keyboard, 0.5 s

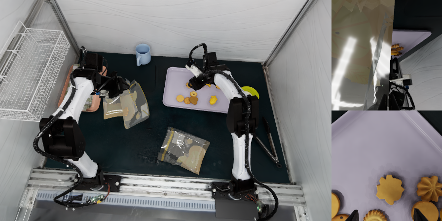R 168 889 640, -36 85 38, 74 1 67, 56. L -154 761 514, 67 69 28, -20 -20 96, 2. Camera 961, 2 88 47, 100 -2 0

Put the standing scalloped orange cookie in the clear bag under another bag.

R> a3 f12 w5 L> d4 f5 w1 k1 j2 x2
